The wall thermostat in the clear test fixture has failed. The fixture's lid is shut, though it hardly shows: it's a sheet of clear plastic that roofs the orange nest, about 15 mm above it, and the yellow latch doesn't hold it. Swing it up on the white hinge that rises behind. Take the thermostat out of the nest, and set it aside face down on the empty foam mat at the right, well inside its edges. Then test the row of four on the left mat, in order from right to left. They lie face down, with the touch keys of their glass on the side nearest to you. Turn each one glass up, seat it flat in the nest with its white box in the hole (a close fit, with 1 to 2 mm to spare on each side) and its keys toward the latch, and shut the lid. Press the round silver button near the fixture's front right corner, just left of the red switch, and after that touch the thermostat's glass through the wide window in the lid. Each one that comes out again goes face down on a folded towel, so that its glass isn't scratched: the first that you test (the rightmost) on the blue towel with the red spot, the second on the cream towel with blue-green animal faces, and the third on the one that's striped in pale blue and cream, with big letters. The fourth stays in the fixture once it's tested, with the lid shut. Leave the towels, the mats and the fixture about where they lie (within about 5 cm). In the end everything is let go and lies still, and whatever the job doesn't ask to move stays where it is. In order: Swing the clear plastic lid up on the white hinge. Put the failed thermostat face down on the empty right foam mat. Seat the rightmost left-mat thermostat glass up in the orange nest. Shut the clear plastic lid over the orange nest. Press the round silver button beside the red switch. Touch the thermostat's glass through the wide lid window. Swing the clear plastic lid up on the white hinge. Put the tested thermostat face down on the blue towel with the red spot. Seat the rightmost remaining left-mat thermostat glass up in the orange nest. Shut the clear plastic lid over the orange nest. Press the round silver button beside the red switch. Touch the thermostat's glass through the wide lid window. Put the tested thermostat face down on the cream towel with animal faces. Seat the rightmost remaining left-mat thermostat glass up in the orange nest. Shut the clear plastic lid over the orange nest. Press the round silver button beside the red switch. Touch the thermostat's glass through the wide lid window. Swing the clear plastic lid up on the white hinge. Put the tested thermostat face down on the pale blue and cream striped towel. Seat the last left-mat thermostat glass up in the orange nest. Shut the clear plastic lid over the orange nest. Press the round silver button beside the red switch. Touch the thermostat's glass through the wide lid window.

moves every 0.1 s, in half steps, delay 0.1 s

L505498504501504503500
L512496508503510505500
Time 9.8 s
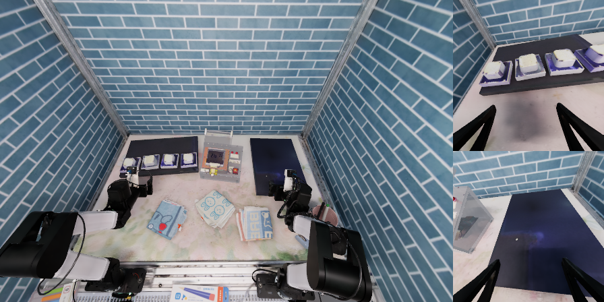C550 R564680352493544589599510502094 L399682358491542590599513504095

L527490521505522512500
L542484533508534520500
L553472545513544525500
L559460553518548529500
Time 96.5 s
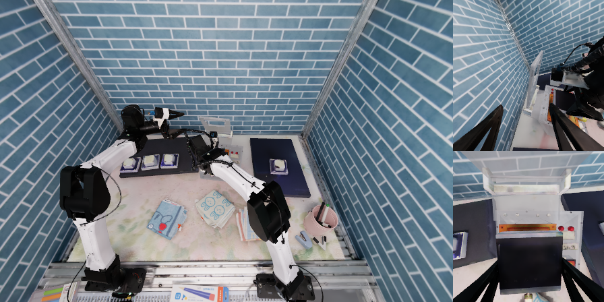C550 R488658375509570571599500487087 L458622390597500526525532409072

R480436466507482555490 L476508469446492478500
R473444474509478564490 L477504467449492477500
R466438483511478569490 L476502465450492478500
R460426487516478575490 L476502465451492476500
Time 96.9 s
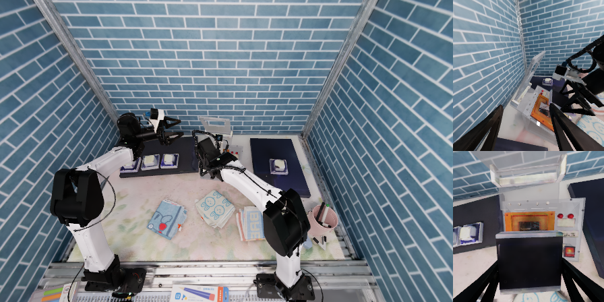C550 R490660366491574567598518494087 L454626386595498530530503405072

R449414490519476578490 L476504463451492476500
R444408490519474578490 L477506461452492474500
R441404493519474578490 L478506457452492474500
R441402493519472578490 L476504457452492474500
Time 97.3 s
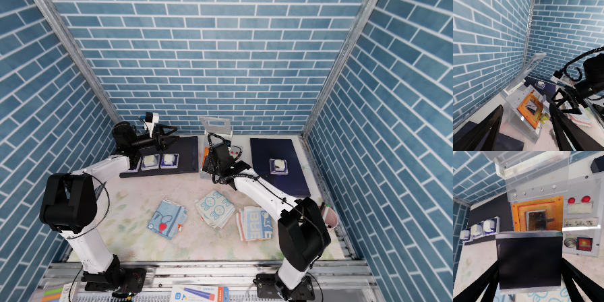C550 R488660361467569564590544500087 L450630381594497535533474409072

R439400493519472578490 L477504455452492472500
R437394492521472578490 L477502455455492471500
R435388492521472578490 L478506451453492470500
R434382491523470579490 L478506451453494470500
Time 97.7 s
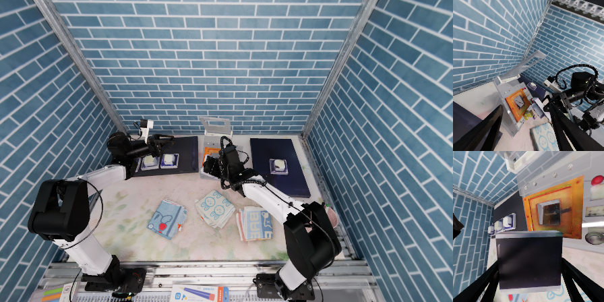C550 R484660358445558560574567504087 L446633374591495540532447421072

R436376490523470577490 L479506449455494469500
R439374488525470578490 L479504447455494469500
R442374485525470578490 L480506445455494469500
R444378484523468577490 L481506443456494467500
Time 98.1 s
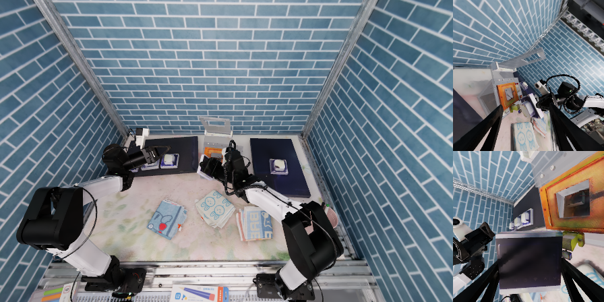C550 R478657356426539555552585508087 L443637366589494545525425439072

R447382483524468575490 L479504441458496467500
R449392481523468573490 L479508441459496466500
R456406479521470566490 L485506443459496466500
R463410479521472557490 L489504444461496466500
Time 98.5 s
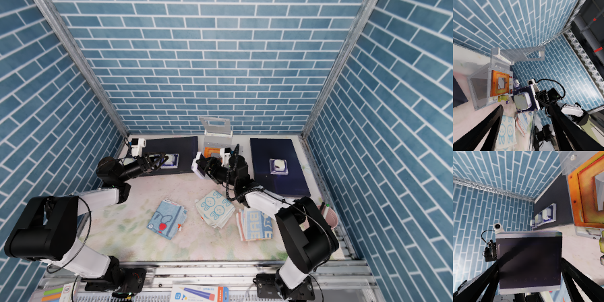C550 R473651354414516549524596512087 L440640357587491549514410460072

R472410483521478545490 L507498454468498471500
R480412483522482535490 L520496464475498475500
R486422485523486526490 L540494481483498482500
R489436488521488519490 L554496490489498488500
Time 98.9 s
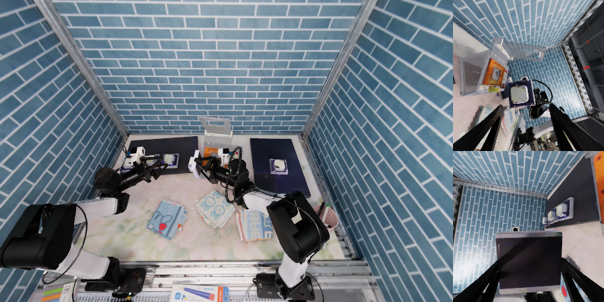C550 R471646354411502545509599514087 L442641352585489552503403475072

R489448490518490514490 L547494496494496492500
R490456491517490512490 L537496504496494494500
R490458491515490511490 L529498507497494497500
R492462493514492509490 L527498509
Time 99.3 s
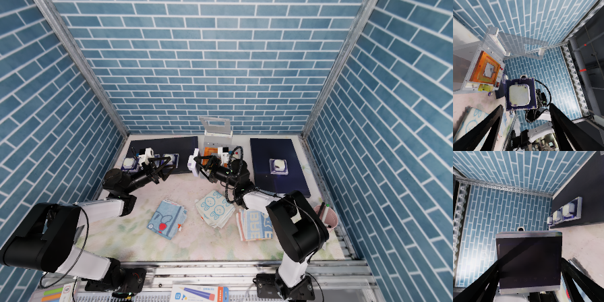C550 R470644353410498543506598517087 L450640352584488552500403477072

R493466496513494506490 L524496510
R496470499511498506490 L520500509
R497476503509500505490 L517504507
R499484504 L519508506
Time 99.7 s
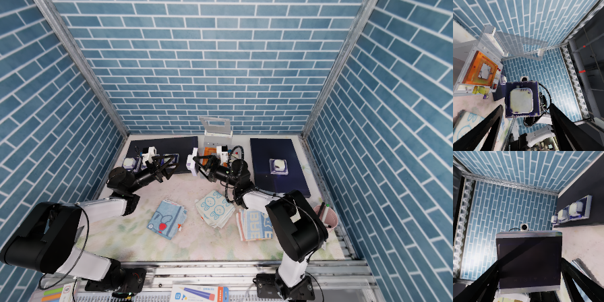C550 R470641352409493541502598521087 L453639353584487553499403477072

R499492504 L521508507
L521510507
R499504502 L515510505
R499506502 L509512505
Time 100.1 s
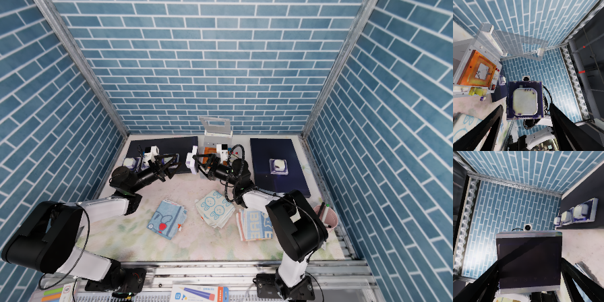C550 R469639352409492541501597523087 L455638353584487553499403477072

R498506499 L506512502
R498504499 L506510502
L506510502
L506510502
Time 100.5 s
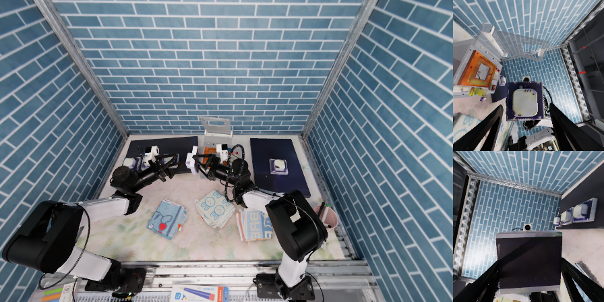C550 R469640352409492541501597523087 L455639354583487553499403477072

L506508500
L504506499
hold
hold
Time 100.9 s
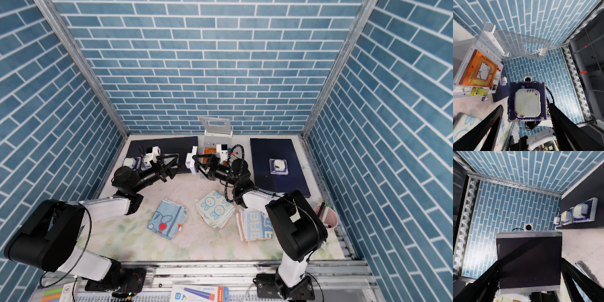C550 R469640352409492540501597523087 L456640354584488553500403477072

hold
hold
hold
hold
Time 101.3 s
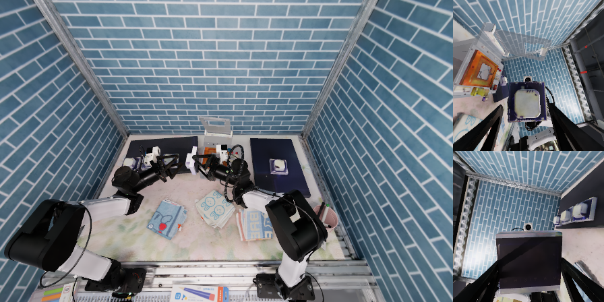C550 R469640352409492541502597522087 L456640354584488553500403477072

hold
L509500499
L516500497
L533500496
L543500497
L544500500
L539498504
